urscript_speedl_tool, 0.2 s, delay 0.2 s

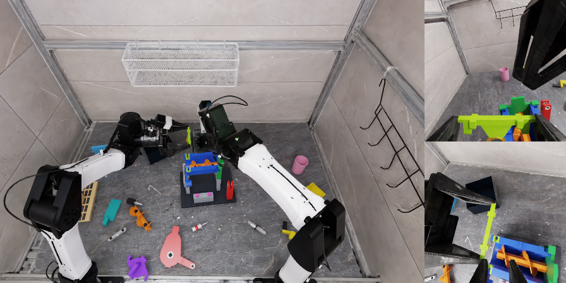R -44 575 498, -42 64 64, 90 25 34, 22. L -93 603 533, 99 5 12, 11 18 -98, 75. Camera 873, 0 76 65, 100 0 0

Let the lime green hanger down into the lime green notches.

speedl(in_tool([0.020, -0.032, 0.014, -0.03, -0.06, 0.07]), a=5) # right
rq_move(196) # right
speedl(in_tool([-0.013, -0.007, -0.003, 0.02, 0.04, -0.01]), a=5) # left
rq_move(162) # left
